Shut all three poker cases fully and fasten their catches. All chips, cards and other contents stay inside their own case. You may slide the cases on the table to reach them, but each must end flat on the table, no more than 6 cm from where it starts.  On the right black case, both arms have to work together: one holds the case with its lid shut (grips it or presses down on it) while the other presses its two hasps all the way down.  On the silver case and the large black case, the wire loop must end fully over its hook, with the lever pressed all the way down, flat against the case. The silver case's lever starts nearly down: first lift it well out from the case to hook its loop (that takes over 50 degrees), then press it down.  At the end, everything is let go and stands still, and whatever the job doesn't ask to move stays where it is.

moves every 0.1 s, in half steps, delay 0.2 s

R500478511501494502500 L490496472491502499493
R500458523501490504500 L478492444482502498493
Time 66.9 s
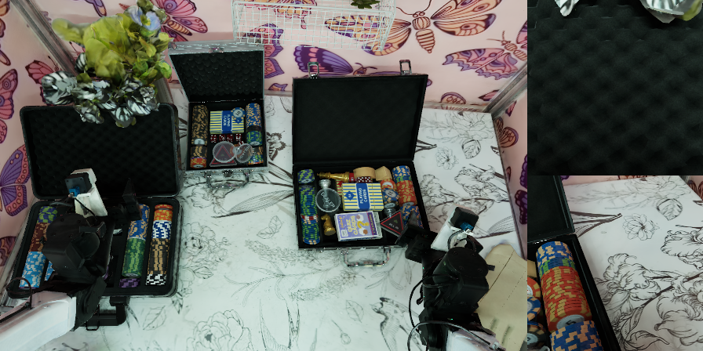C565 R590668305529540587595499469095 L418660322484530594599505515095

R500438534503486503500 L471488426475504496495
R500440540506478504500 L470496417469504496491
R495462538505470507500 L474520412458508496492
R490486531501466508500 L479534408452510496500
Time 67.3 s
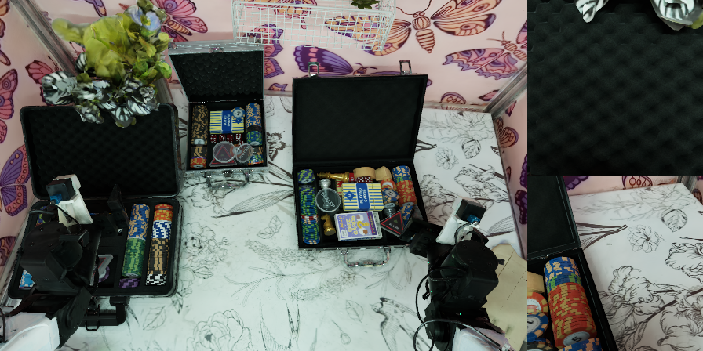C565 R591662308525539589596501472095 L413654315484532593599503516087

R485492533499462509500 L481530407452512496492
R482494538501460508500 L483518408454512496492
R482490538503460508500 L485508412458514496495
R481492537505460509500 L485508407459514494492
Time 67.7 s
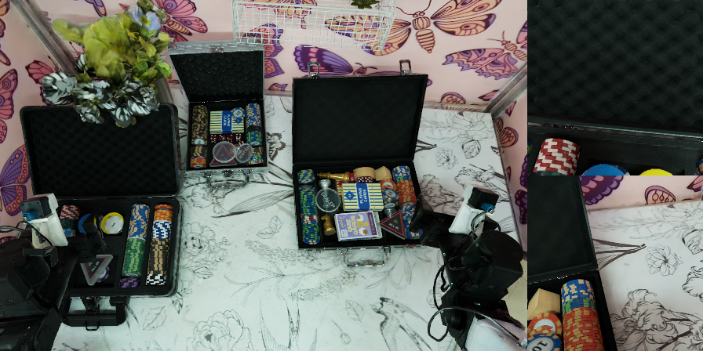C565 R591659313512538592599505485095 L407655301485548587599504515076

R481490537505458509500 L488512404459514494492
R483490536505460509500 L493510405461516493495
R483486536507458508500 L497514405463518492491
R481488537507458508500 L499516404463520492492
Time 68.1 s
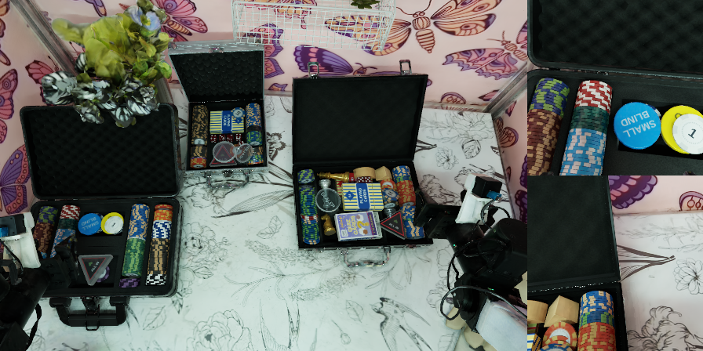C565 R591658318495537593599510501095 L401655288486562577599505514066

R483492534505460509500 L502518408465520492500
R483494536505460509500 L508524412469522492492
R483496536506458511500 L512534417471522491492
R485496535504460511500 L514540422473522491500
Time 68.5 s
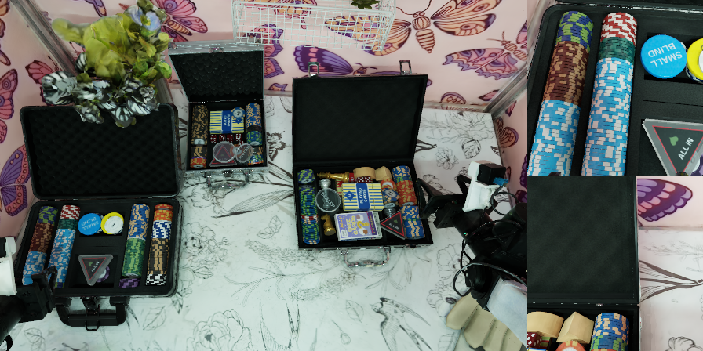C565 R591657325478533592597514518095 L395657274487575565599505513057

R485500540504460511500 L516542426476522492493
R484502542503460509500 L514546429476522492493
R484504544503460509500 L513550431478522491500
R488512554502460510500 L521538454484520491500
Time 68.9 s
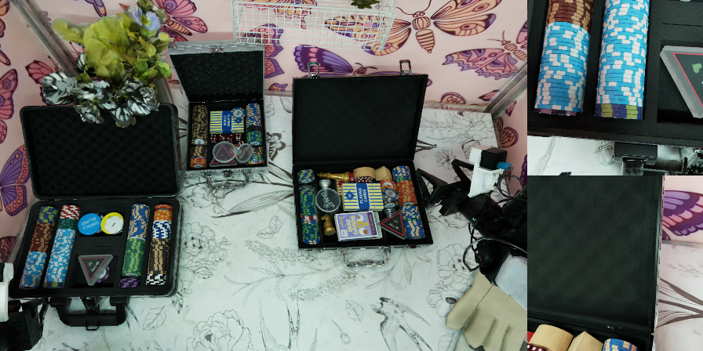C565 R590656332461528588592518535095 L393664261490584553599505511047

R489516562502462512500 L526522478493518492500
R489520562502466512500 L526504495499514496500
R487518535499474509500 L521502499501510496500
R484516527496478508500 L520502497502506493500
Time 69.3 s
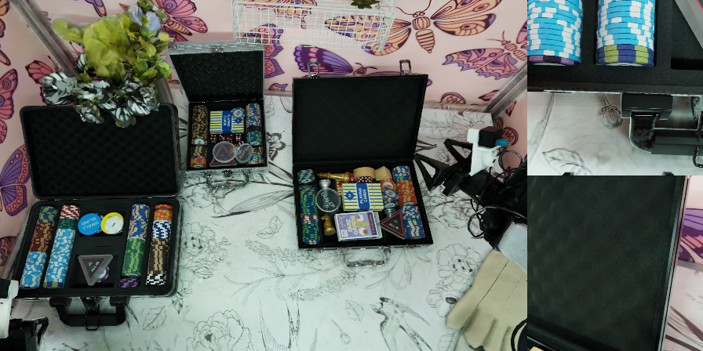C565 R590657343446524581584519550095 L392669254494589546600504505045

R486512526498480507500 L520502497502506493500
R489512534500482506500 L517502500502504493500
R484520527498484505500 L513500502
R482522520496486506500 L507500502
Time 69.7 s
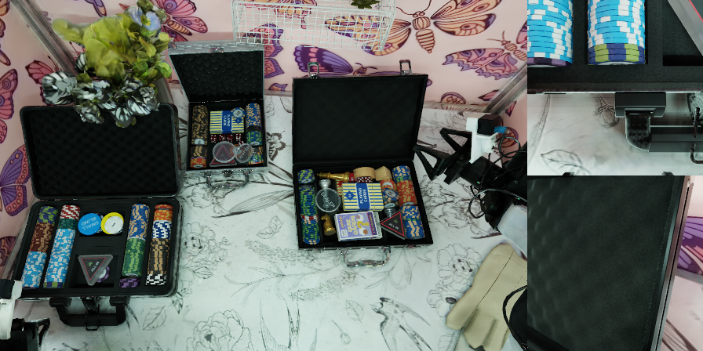C565 R591658350439521577579521557095 L393669254495589546600504502045

R483516517496486506500
R485514516498488505500
R487514516497488503500
R486516514497488503500
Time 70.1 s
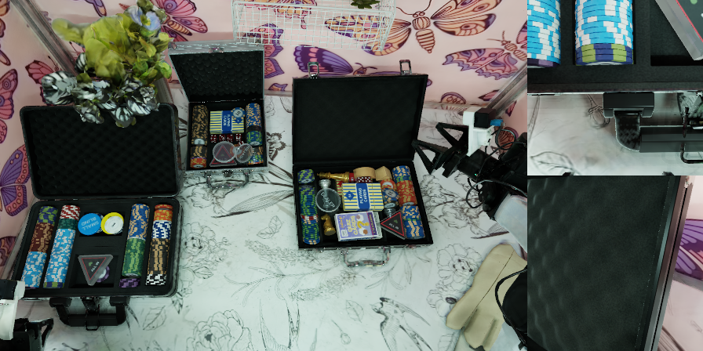C565 R591660354436520574577522560095 L395669254498588547600502501045

R484516514495488504500
R484514508495490504500
R484514502495492504500
R486514497497492503500
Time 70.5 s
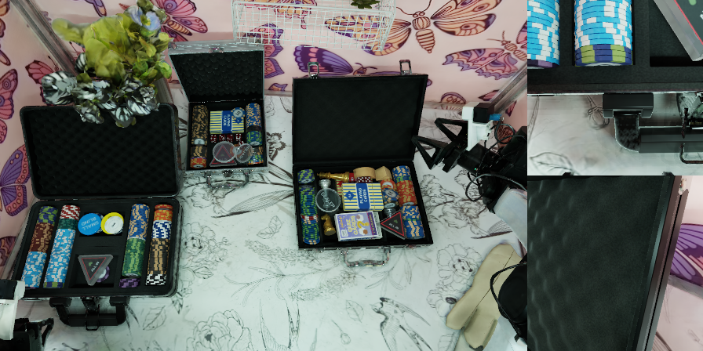C565 R591660357434520573575522562095 L395669254498588547600502501045

R486512497497492503500
R487512498497494503500
R487512498497494503500
R489510500497494503500
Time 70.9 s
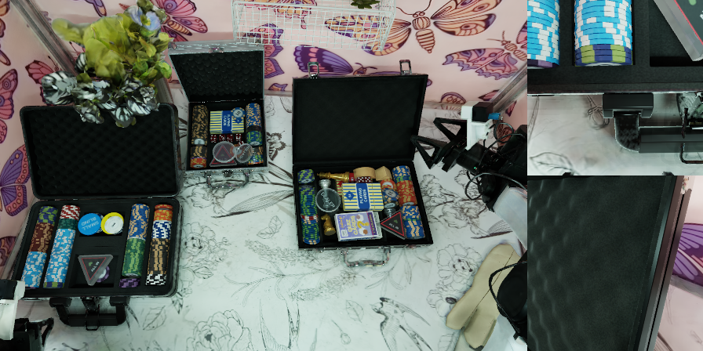C565 R590660357433520572575522563095 L395669254498588547600502501045

R491508499
R497502499
hold
hold
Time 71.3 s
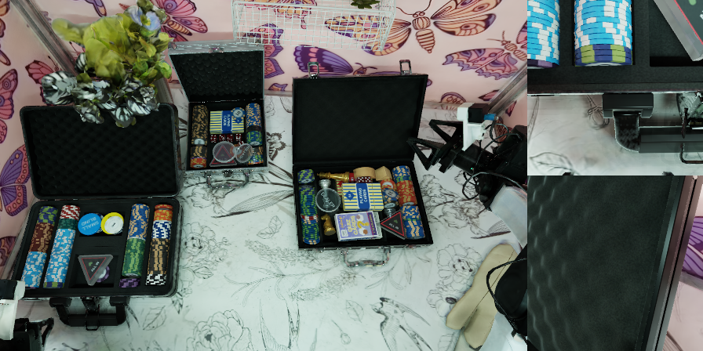C565 R589662356431520570573525564095 L395669254498588547600502501045

hold
hold
R483504519
R467508538
R451514552
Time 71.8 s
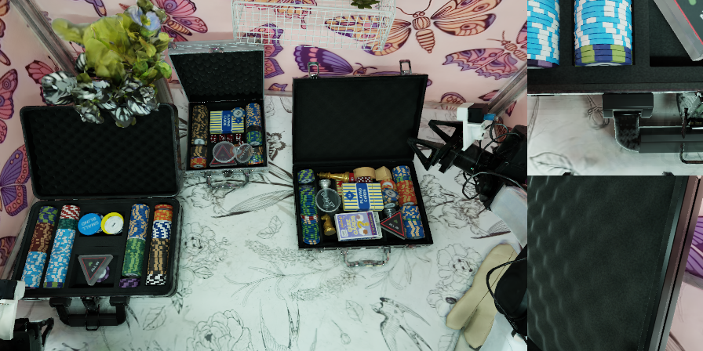C565 R588662356431520569572525565095 L395669254498588547600502501045

R445518559
R457514550500508500500
R470504541500510500500
R488482519502508499500
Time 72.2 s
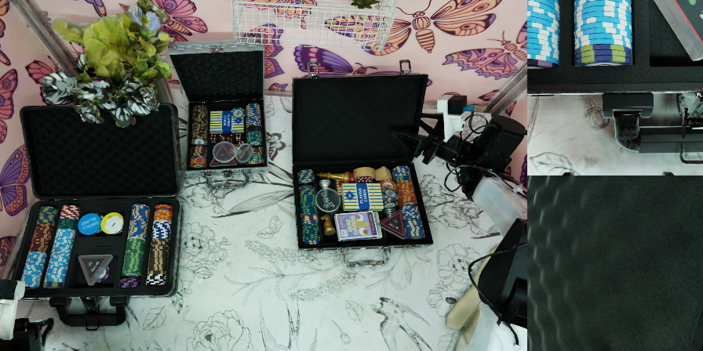C565 R580664363429520567570524567095 L395669254498588547600502501045

R498464505506506498500
R501448496509502497500
R501432491511500496500
R502412482515496495500
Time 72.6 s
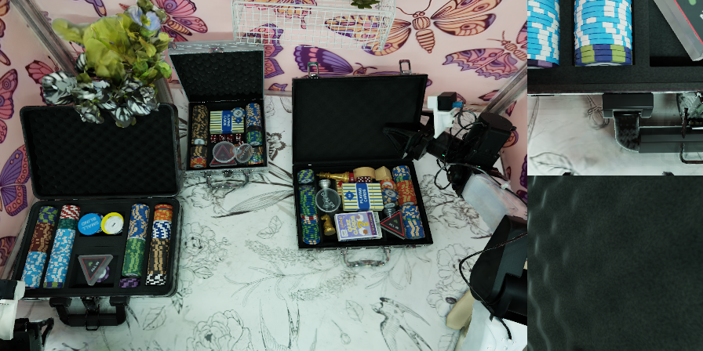C565 R577665366430520568571525566095 L395669254498588547600502501045

R504396475521494492500
R504382454527488488500
R504372437535484485500
R501370421540478481500
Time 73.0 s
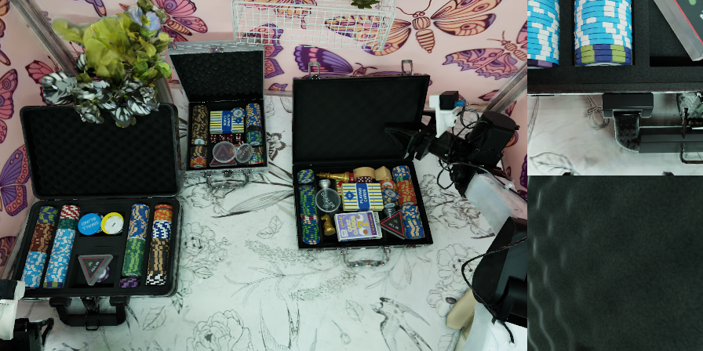C565 R577663364430521568571525566095 L395669254498588547600502501045

R500376413544476480500
R499398404543474478500
R496426397539474479500
R497452393537476478500
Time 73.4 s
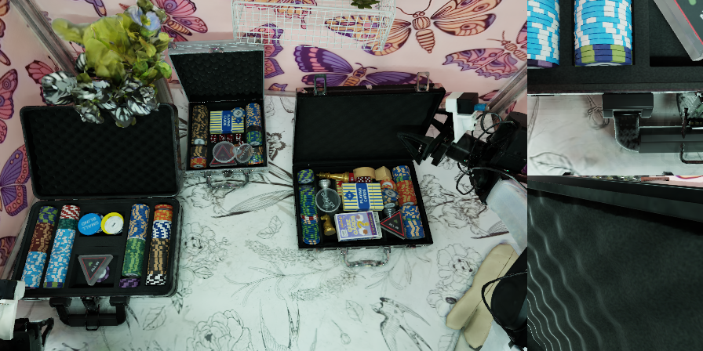C565 R579650354427518565568511573095 L395669254498588547600502501045

R496466391535480479500
R499480392535484479500
R500488396535486479500
R520506414537490474500
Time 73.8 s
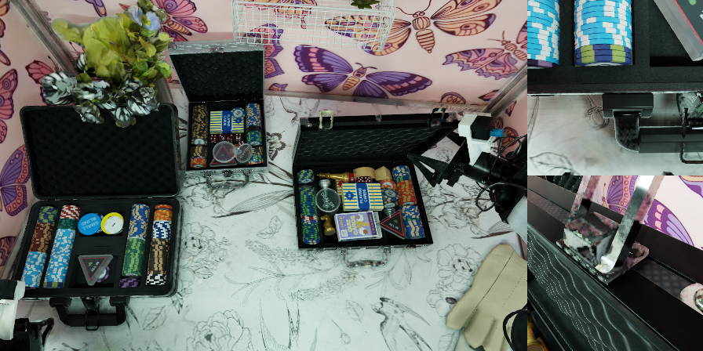C565 R580646340423517561561493579095 L395669254498588547600502501045

R538522431540492468500
R542538435535496468500
R534550430528498473500
R524558427520500478490
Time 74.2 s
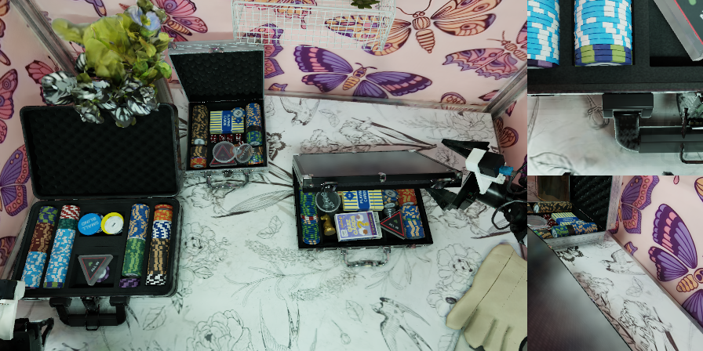C565 R584648328422516560555471579095 L395669254498588547600502501045

R516560426517500481490
R511552438514500486489
R510548447509502490494
R508544459506502493493
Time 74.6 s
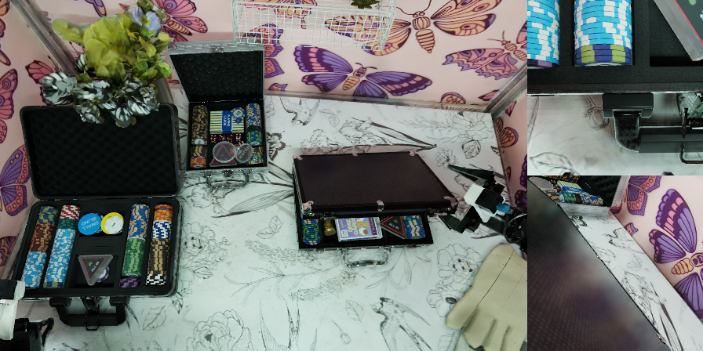C565 R588658319424519563551457575085 L395669254498588547600502501045

R507548461502502495500
R510552464499504496495
R512554464497506499500
R522552468496510499500
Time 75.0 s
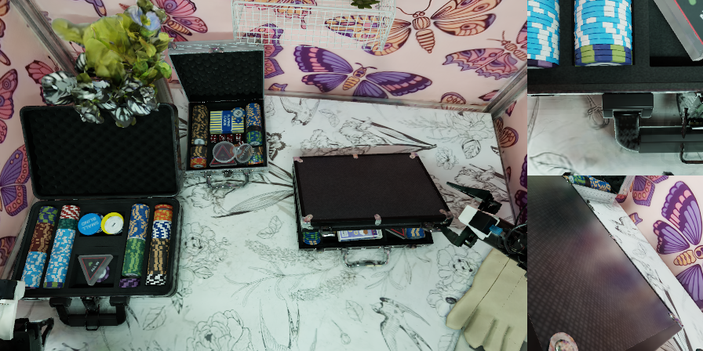C565 R590664314426521564548450572077 L395669254498588547600502501045

R531546474496512501500
R543532478492518507500
R553520481487524511500
R557508481483530519500
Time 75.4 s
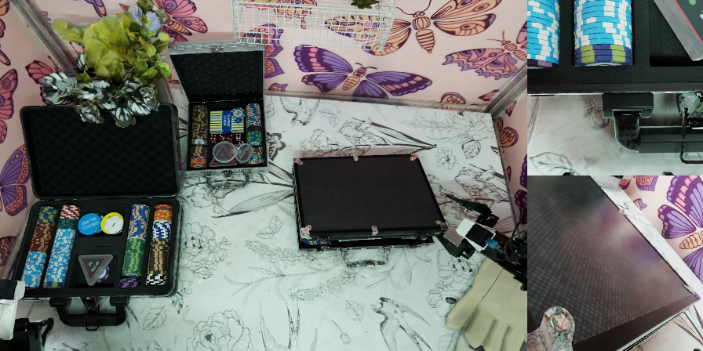C565 R593672311428522566550450570075 L395669254498588547600502501045

R556500479477532525500
R541456472474524529500
R534410466472516527500
R510370464470508528500
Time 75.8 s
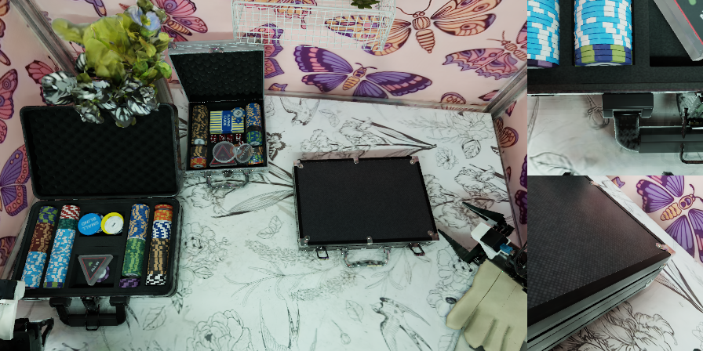C565 R602674308437521574563458566075 L395669254498588547600502501045

R489350464468502529500
R500500500500500500500
R500500500
R505524502506502493500
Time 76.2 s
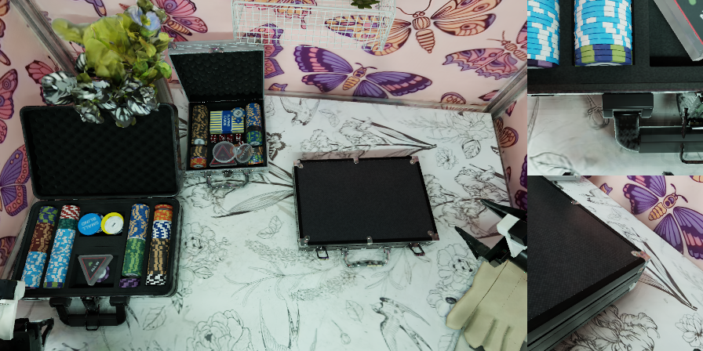C565 R605663307437522574568469567075 L395669254498588547600502501045

R502516495
R500508494
R499508492495502504500
R474470493492502507500
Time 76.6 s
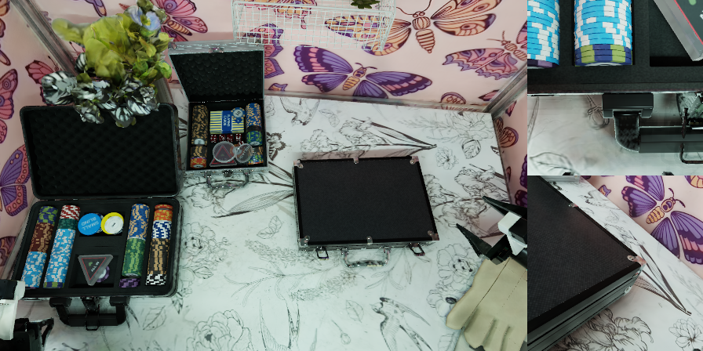C565 R606663308437522575566464566075 L395669254498588547600502501045

R448432491489500510500
R426424495486500514500
R412424504486500514500
R414450508480502516500
R417480513476504517500
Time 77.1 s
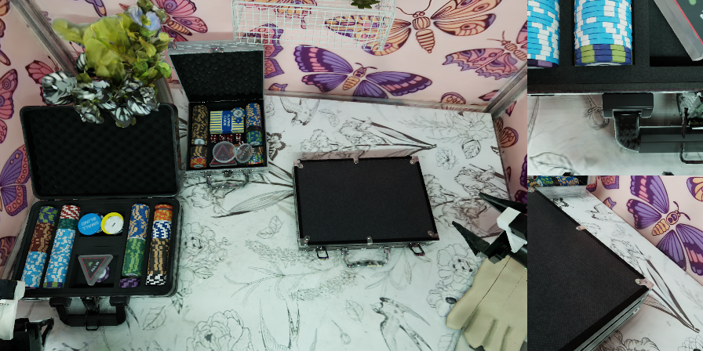C565 R599655308435521573566468568075 L395669254498588547600502501045

R421492518476506517500
R420496519478506516500
R448494515484508510500
R453488517486508509500
